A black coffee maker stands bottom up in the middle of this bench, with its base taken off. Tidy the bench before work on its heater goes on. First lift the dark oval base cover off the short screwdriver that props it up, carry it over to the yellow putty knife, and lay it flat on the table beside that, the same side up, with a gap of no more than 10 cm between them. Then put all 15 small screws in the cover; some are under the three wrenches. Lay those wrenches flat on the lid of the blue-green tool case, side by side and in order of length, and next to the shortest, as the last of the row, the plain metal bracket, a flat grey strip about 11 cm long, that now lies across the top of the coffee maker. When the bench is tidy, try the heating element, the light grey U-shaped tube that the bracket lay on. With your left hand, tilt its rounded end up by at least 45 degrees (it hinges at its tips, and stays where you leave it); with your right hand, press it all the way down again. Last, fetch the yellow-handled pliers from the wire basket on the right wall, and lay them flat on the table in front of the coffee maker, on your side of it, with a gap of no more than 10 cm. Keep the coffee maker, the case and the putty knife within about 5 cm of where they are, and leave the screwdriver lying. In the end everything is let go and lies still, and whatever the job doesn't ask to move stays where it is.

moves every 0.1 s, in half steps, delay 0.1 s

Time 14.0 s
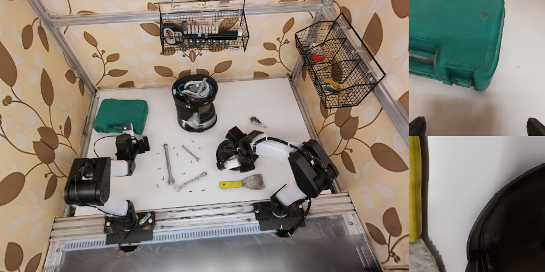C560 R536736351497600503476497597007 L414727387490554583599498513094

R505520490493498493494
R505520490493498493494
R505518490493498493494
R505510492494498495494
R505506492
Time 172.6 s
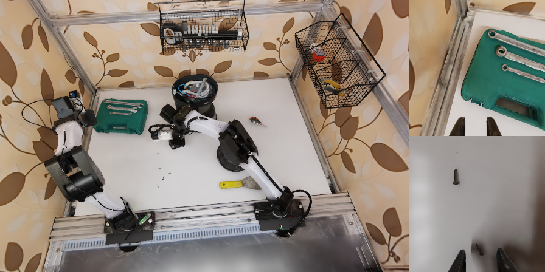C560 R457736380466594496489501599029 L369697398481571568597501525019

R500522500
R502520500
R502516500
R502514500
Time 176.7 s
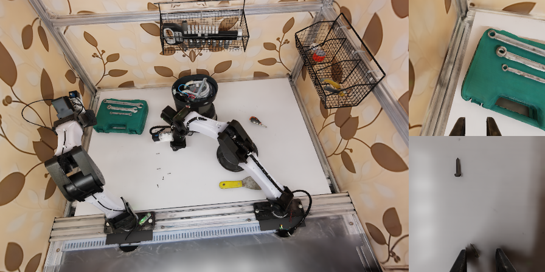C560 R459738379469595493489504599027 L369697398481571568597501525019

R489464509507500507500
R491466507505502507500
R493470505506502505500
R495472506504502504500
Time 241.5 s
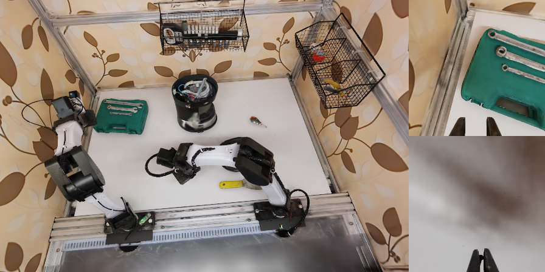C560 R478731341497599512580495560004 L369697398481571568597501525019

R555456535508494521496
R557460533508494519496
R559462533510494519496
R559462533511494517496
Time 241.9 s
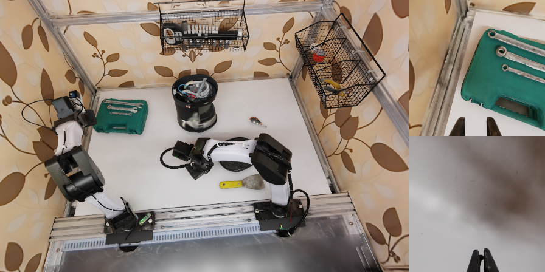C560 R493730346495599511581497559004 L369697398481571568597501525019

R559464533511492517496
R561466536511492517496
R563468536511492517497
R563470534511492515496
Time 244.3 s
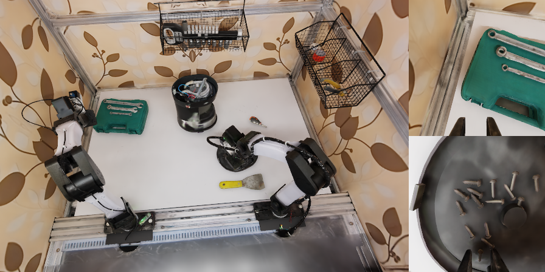C560 R530736357491599512580500560017 L369697398481571568597501525019

R491488513509498507500
R491488513509498507500
R491488511509498507500
R495490508507498507500
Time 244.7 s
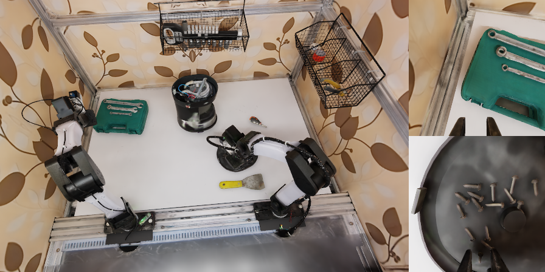C560 R529736358490599513580500561017 L369697398481571568597501525019

R498490504506498505500
R498492504
R498496502
hold
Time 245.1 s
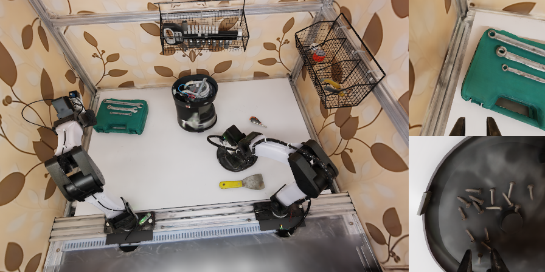C560 R529735359488598516579500561017 L369697398481571568597501525019

hold
hold
R500470500 L526490502500504498513
R500442500 L554480505500508498513
R501416506506502503490 L578470507500510498508
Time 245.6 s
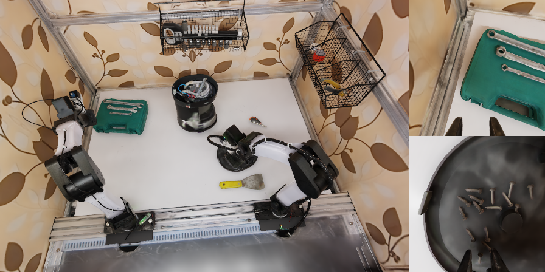C560 R529734358488598516579500561017 L370698398482571568597501524028

R503402512512504505490 L586460504500510500500
R513408515516506505500 L582456499500508500500
R522416522518510506500 L577458497498504500500
R525422532521510508500 L575460497498504500500
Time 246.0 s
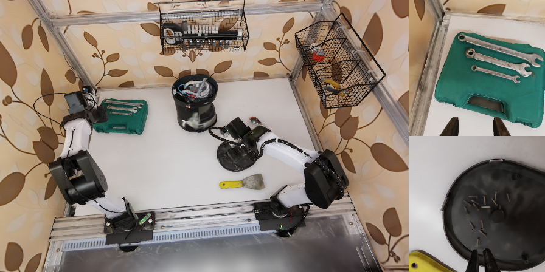C560 R528719361482595524580500560006 L385693400489571569599500515032

R526422542525510508500 L572456498500504500500
R522418546527510508500 L572452498500504500500
R520416550529510511500 L570450498502504500500
R520414552529508511500 L572448500502504500500
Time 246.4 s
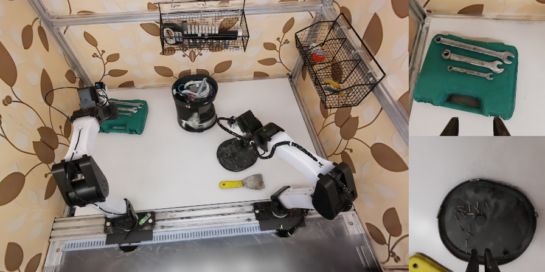C560 R532707367477590538584499555006 L400688402494572569600500508032

R519414554531508513500 L572450498502504500500
R515410556533508515500 L570452498502502500500
R511406557535506515500 L570452498502502500500
R509402559535506517500 L568452498502502502500
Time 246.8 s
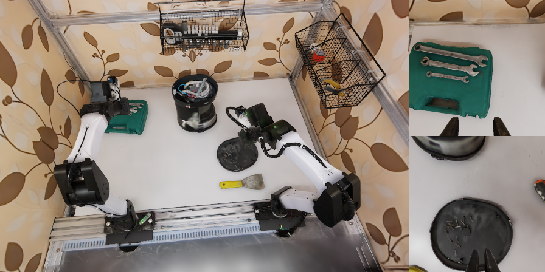C560 R537696374475583550587496549006 L414683403499572569600500502032

R507398561536504519500 L568452498502502502500
R507398561536504521500 L568454500500502502500
R505396561536504521500 L566462500500502500500
R503394560538504523500 L566468502498502500500
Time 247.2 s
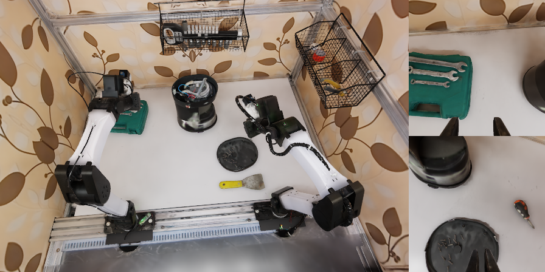C560 R540686381472574561589497545006 L426676404503570571600500497032

R503390560538502523500 L566480504496502502500
R505390559538502523500 L568482504494502501500
R505386559540502524500 L568480504496502502500
R498410544533500517500 L566478504496502502500
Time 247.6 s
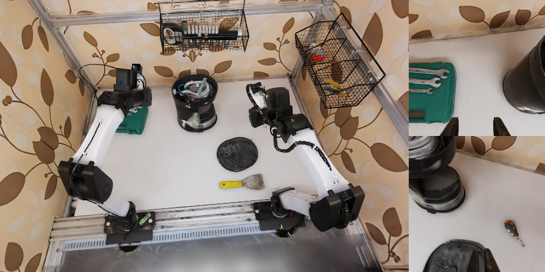C560 R543673389467560573591500541006 L441670405508569571599499490032

R493438530523498512500 L566476506498502502500
R490458519515498507500 L566478506498502504500
R493466515512498505500 L568478506496502504500
R493468515510500505500 L568482504496502504500
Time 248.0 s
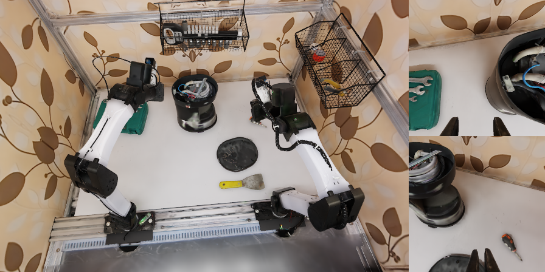C560 R542669391465555576591500542006 L454664406512569572599499484032

R495468514510500505500 L568484506498502504500
R495474514510500505500 L568494504498502504500
R495486510 L570500506498504504500
R497498506 L572510508498504504500
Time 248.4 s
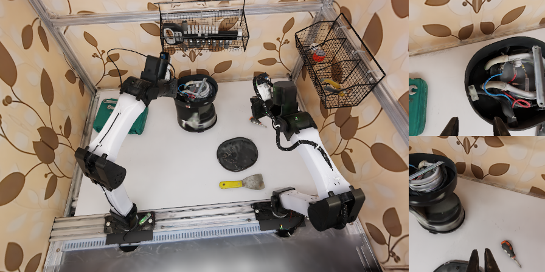C560 R542665392464550578591500542006 L466660407516568572598499479032

R500504504 L572516508498502504500
R500504502 L574524508498502504500
L573526510500502504500
L545522510
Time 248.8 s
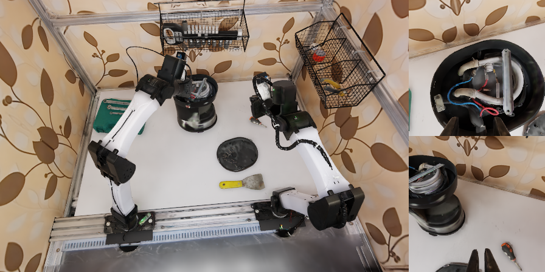C560 R542665393463550579591500542006 L480662408520568571597499474032

L537520515502500504500
L534514523
L538510525506500503500
L530510521
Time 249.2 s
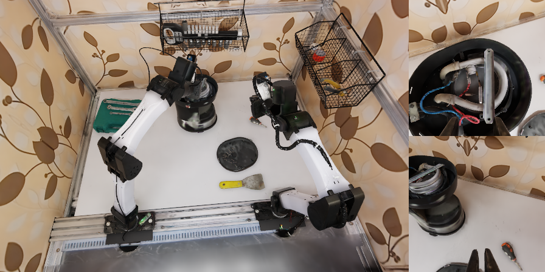C560 R542665393463550579591500542006 L488665409521568570596500471032

L522514520
L514508527
L511506531504496500500
L508508529
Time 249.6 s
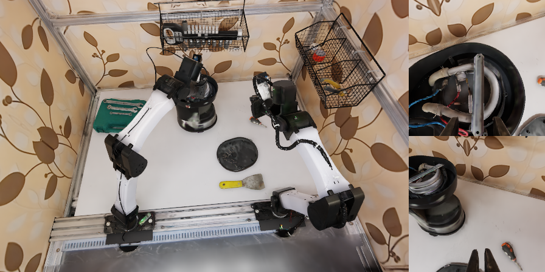C560 R542665393463550579591500542006 L491667411522568570595500470032

L506510527
L506512525
L506514525
L504514522
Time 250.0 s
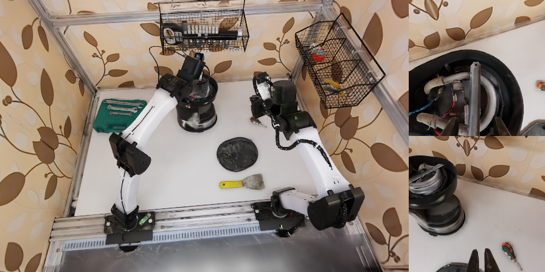C560 R542665393463550579591500542006 L493667414523567571595500470032

L501514516
L497512510
L495512508
L493512507
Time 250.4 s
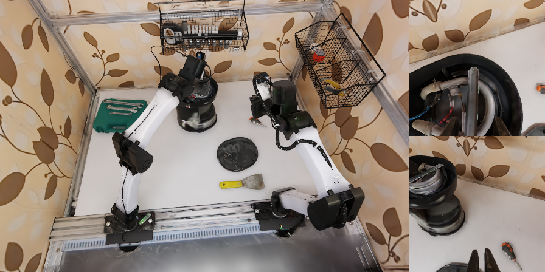C560 R542665393463550579591500542006 L494667415523567571595499470032

L495512508
L493512505
L493508505
L494504503
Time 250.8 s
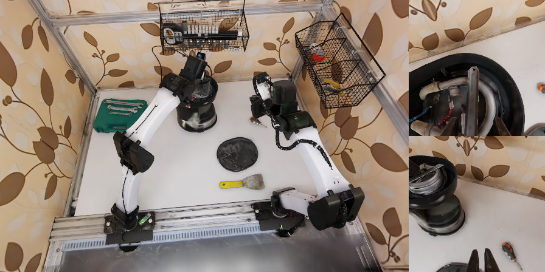C560 R542665393463550579591500542006 L494669416522568570596500470032

L496498502
hold
hold
hold
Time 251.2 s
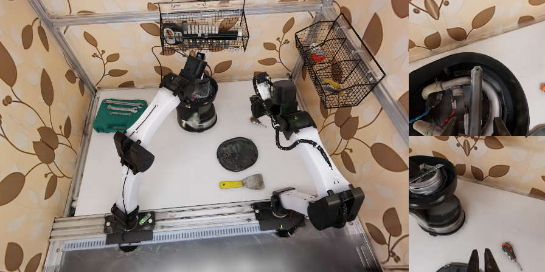C560 R542665393463550579591500542006 L494669416520568571596501471032

hold
L502508504
L501518508500504500500
L503524510500506500500
L503520510
L505510507502508498500
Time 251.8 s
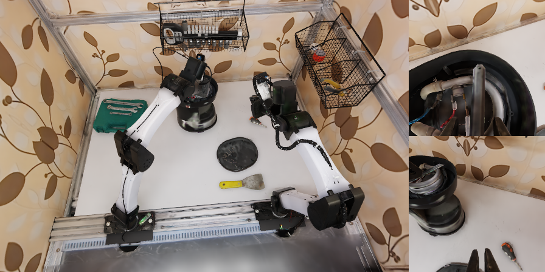C560 R542665393463550579591500542006 L492673417519569570596502472032

L511504507504508496500
L512512505504508496500
L510506503504508496500
L510502501503508494500
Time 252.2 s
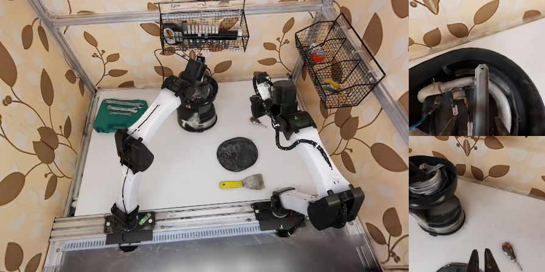C560 R542665393463550579591500542006 L492676419518568571596503472032

L512498495502508496500
L511498491500508496500
L511498489500508496500
L509496489500508498500
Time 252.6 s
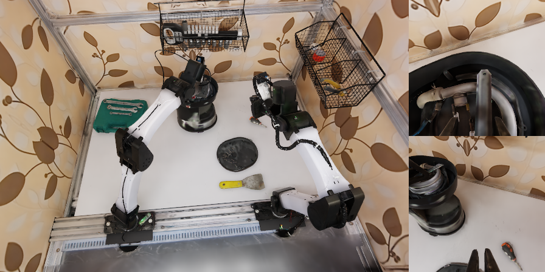C560 R542665393463550579591500542006 L493676421519567571596502472032

L509496485498508498500
L507496485498508498500
L507496485498508498500
L507496487498508498500
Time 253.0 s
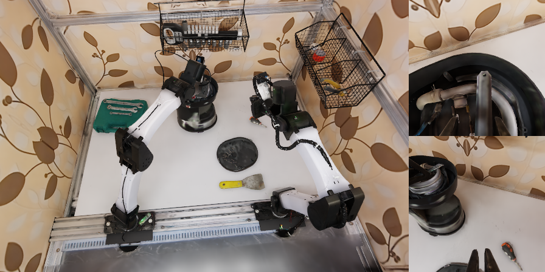C560 R542665393463550579591500542006 L492676421520567572596502472032

L505496486498506500500
L507498491
L505498492
L505498494
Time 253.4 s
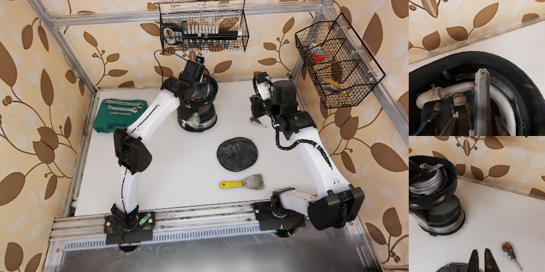C560 R542665393463550579591500542006 L493676420521567571595502470032

L505498494
L505500494
L504500496
L504500496
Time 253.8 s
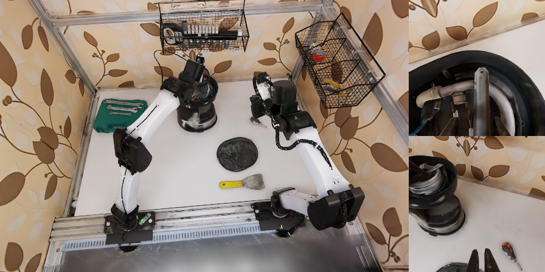C560 R542665393463550579591500542006 L493676420521567571595502470032

L504500498
L504500498
L504500498
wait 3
L502500498500502498468
L502500498500502498468
L496498504500498500487
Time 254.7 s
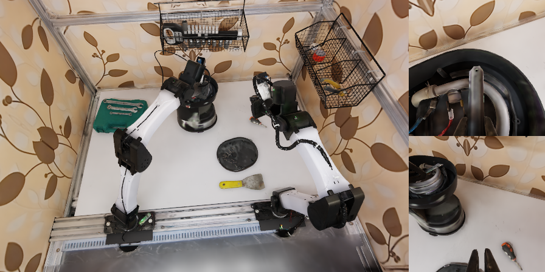C560 R542665393463550579591500542006 L494676418523567570595501468014

L489500507500496500488
L489500509500496502487
L489494507
L489486507
L492474505
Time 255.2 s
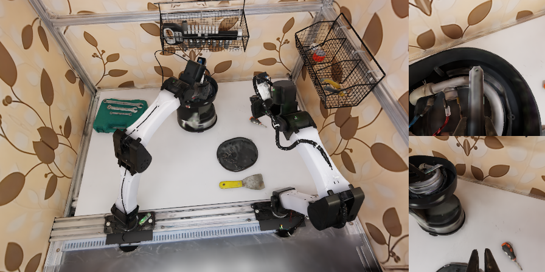C560 R542665393463550579591500542006 L494675417524568569594500467014

L492466505
L488468495
L485474485
L489494489498496504490
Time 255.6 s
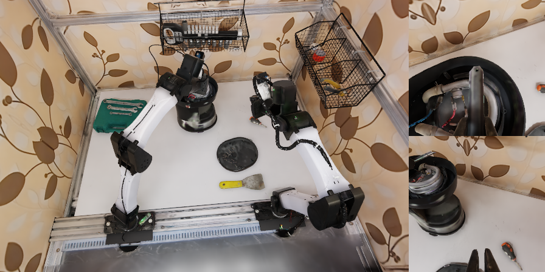C560 R542665393463550579591500542006 L493667416525567570594500467014

L492496495
L494492503
L493490505
L493488507504496498490
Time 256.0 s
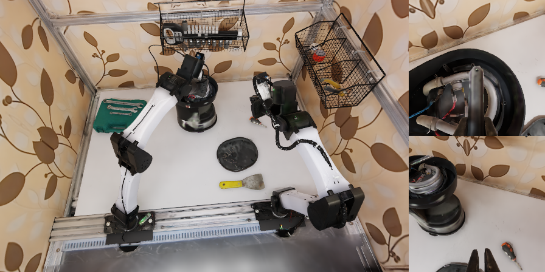C560 R542665393463550579591500542006 L493668414524569568594501467014

L493488507504496500490
L493488507504496498490
L493488507504496498490
L495494506
L500494504
L500494504
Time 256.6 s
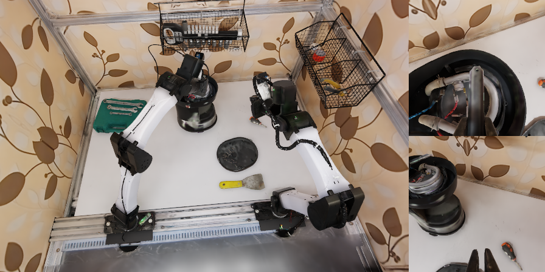C560 R542665393463550579591500542006 L492667414523569569595501468014

L500494504
L502494502
L504494502
L502496500
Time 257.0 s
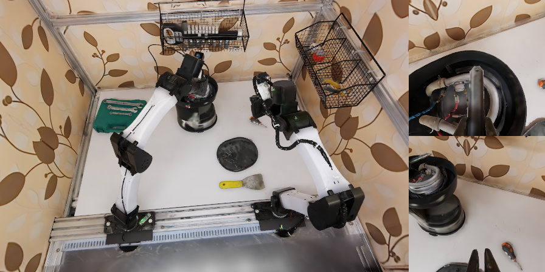C560 R542665393463550579591500542006 L492667414523568570595501468014

hold
hold
hold
hold
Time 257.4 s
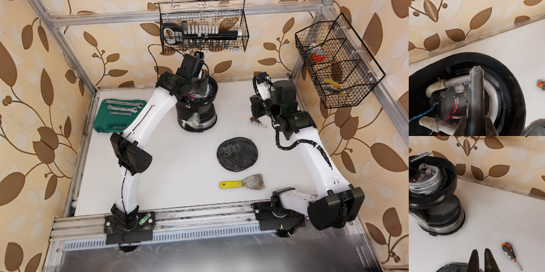C560 R542665393463550579591500542006 L493667415523568570595501468014

L474488500500496502490
L448476499500492502490
L424466499500480500490
L406460498500470502490
L402470495498462502490
L404484494496458502490
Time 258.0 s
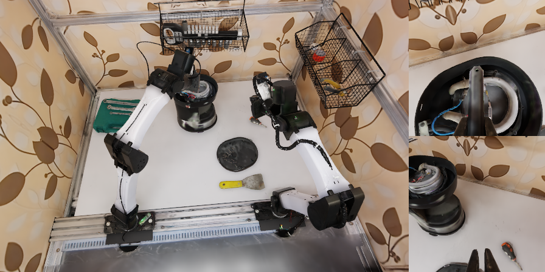C560 R542665393463550579591500542006 L481660416515565574598500480014

L402510491494456503490
L398526493492454503490
L400546493492454503490
L406554498494454503490
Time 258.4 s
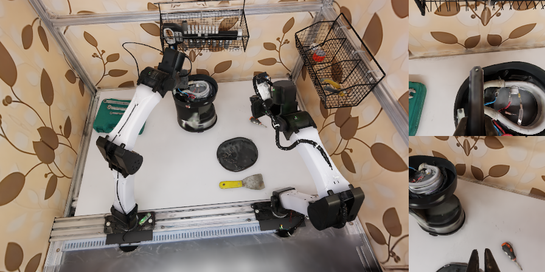C560 R542665393463550579591500542006 L469659415501566575600500499014

L412560500496454502490
L417556505498454500490
L417552505500454500490
L417550505502452500490
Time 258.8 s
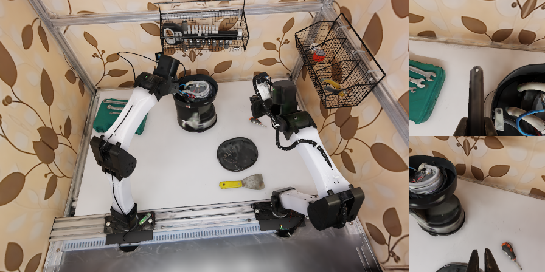C560 R542665393463550579591500542006 L456668415484568571598501520014

L416552501502452500490
L416552501502452502490
L414552498502452502490
L412552498502452502490
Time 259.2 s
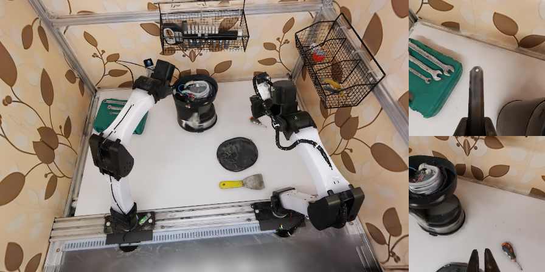C560 R542665393463550579591500542006 L443676416467568566590500544014

L412558496500452502490
L412564494498454504490
L414570494496454504490
L416578495492454505490
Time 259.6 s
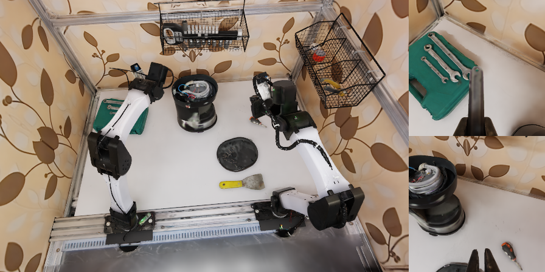C560 R542665393463550579591500542006 L430680416455566560577496563014

L416586497490452505490
L416594495485452507490
L415594488483454507490
L415584486485454507490
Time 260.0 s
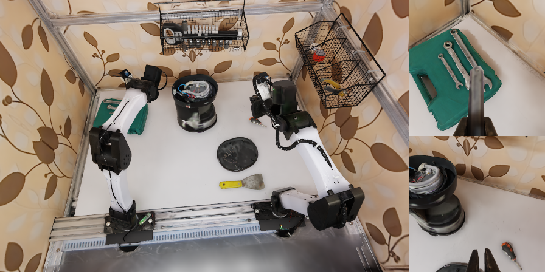C560 R542665393463550579591500542006 L419690417443567548561495579014

L415576484488454505490
L415572486488454505490
L415576482485454507490
L415580480483454507490
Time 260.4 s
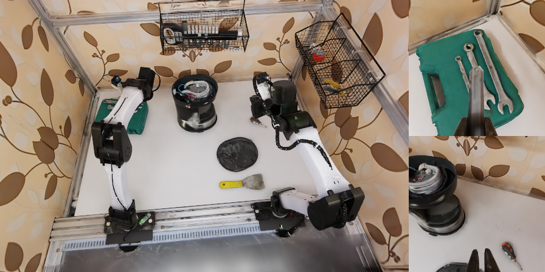C560 R542665393463550579591500542006 L406697418435568535542493591014

L420586475483454507490
L426588473481454506490
L436588470481460506490
L448584471481466506490
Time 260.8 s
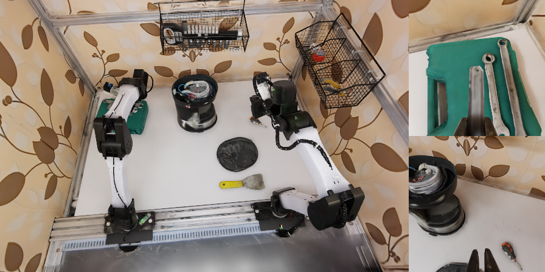C560 R542665393463550579591500542006 L395706419430568520520492598014

L465570467479476506490
L477562470479486506490
L484558473479492506490
L486560473479496506490
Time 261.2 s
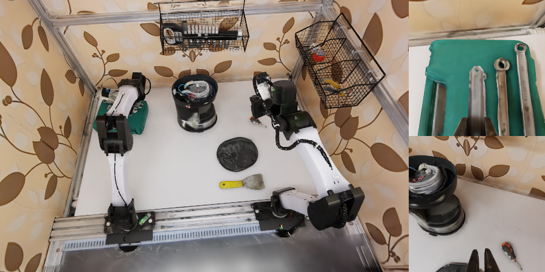C560 R542665393463550579591500542006 L392712419429568515512491599014

L487560471477498506490
L487564471475498506490
L486558473477498506490
L486558475479498506490
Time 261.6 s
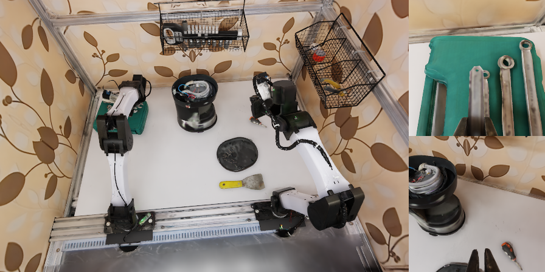C560 R542665393463550579591500542006 L392714418428568514511491599014

L486562473477498506490
L489562471477498506490
L488560473477498506490
L489558471475498506490
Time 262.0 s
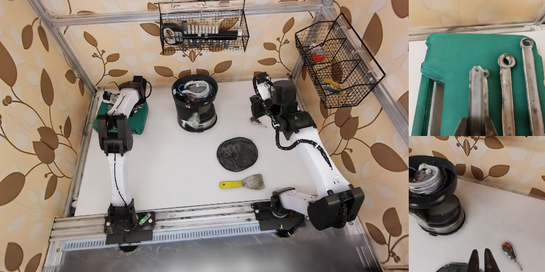C560 R542665393463550579591500542006 L392717419428568515511490599014

L489554471475498506490
L489550469475498506490
L489548469475498506490
L487548469475498506490
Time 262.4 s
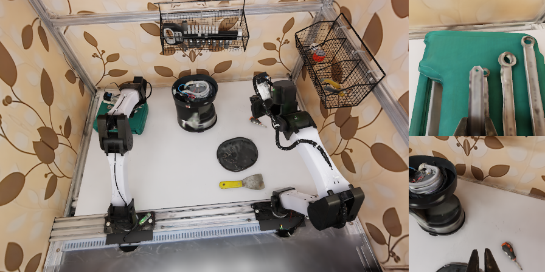C560 R542665393463550579591500542006 L392718419428568515511490599014

L487548469475498506490
L489542471477498506490
L492526477484500505490
L497508486492500503490
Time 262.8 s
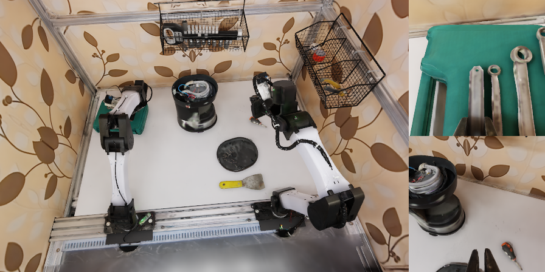C560 R542665393463550579591500542006 L391724416427568508510499599014

L499496494
L502496496
L502496498
L502496500
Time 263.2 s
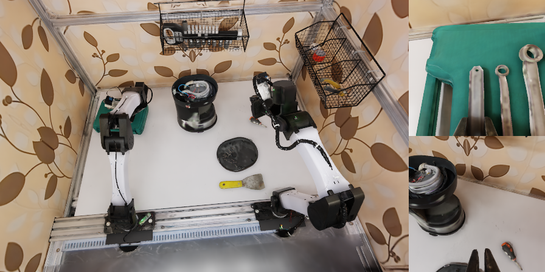C560 R542665393463550579591500542006 L390724415426567507510501599014

L502496500
L502496500
L502496500
L502496500
L504496502
L502496502
L502496502
L504496502500500498514
L502496502500500498511
L502496502500500498510
L504496504
